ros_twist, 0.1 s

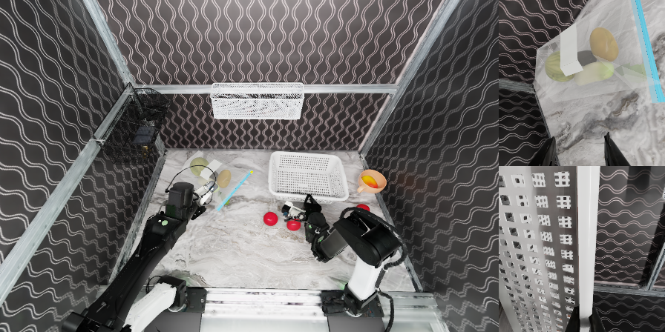R 372 -198 108, 99 -10 -11, 11 0 99, 9. L 311 255 219, 81 0 -59, -46 -63 -63, 40. Camera -97 38 884, 64 2 -77, 2 -100 -1

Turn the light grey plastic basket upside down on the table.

right_twist: {linear: {x: -0.012, y: -0.010, z: 0.154}, angular: {x: 0.03, y: -0.15, z: 0.04}}
right_gripper: {position: 0.000}
left_twist: {linear: {x: 0.000, y: 0.000, z: 0.000}, angular: {x: 0.00, y: 0.00, z: 0.00}}
left_gripper: {position: 0.040}
